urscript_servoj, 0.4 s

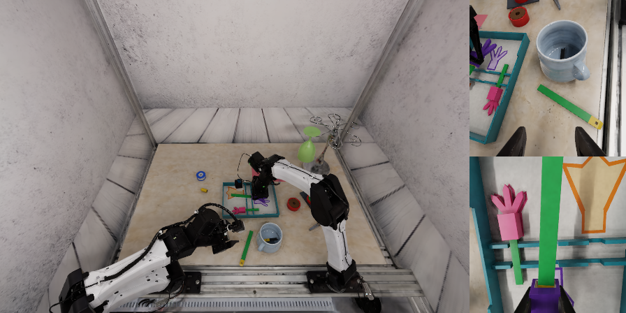R joints 36 122 100 -61 -13 -52, 339 -21 70, -2 24 -97, 100 -3 -3, 23. L joints -54 44 29 -26 11 21, 132 77 138, 29 -69 -66, -96 -25 -15, 43. Camera -144 76 886, 67 0 -74, 0 -100 0
servoj([0.6244, 2.1323, 1.7374, -1.0640, -0.2228, -0.9154]) # right
rq_move(194) # right
servoj([-0.9362, 0.7652, 0.4987, -0.4606, 0.1926, 0.3720]) # left
rq_move(139) # left

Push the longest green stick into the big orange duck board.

servoj([0.6028, 2.1402, 1.6979, -1.0362, -0.1771, -0.9900]) # right
rq_move(255) # right
servoj([-1.1075, 0.9239, 0.5639, -0.5086, -0.0290, -0.0473]) # left
rq_move(138) # left
